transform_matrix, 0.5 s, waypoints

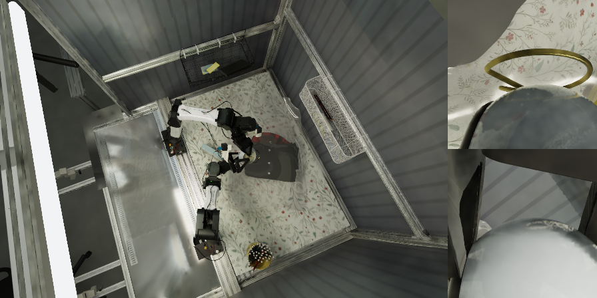R 307 -7 234, 100 8 -1, 6 -63 78, 89. L 331 14 252, 17 -61 -77, 12 -77 63, 53. Camera 103 -252 1375, 11 27 -96, 93 -37 0
right matrix: -0.055 0.060 0.997 0.307 0.774 -0.628 0.080 -0.007 0.630 0.776 -0.011 0.234; gripper: 0.089
left matrix: 0.978 0.117 0.171 0.331 0.198 -0.768 -0.609 0.014 0.061 0.629 -0.775 0.252; gripper: 0.053

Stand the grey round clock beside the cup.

right matrix: -0.044 0.055 0.997 0.302 0.774 -0.630 0.069 -0.010 0.632 0.775 -0.015 0.236; gripper: 0.088
left matrix: 0.978 0.118 0.171 0.331 0.199 -0.769 -0.608 0.014 0.060 0.629 -0.775 0.252; gripper: 0.014
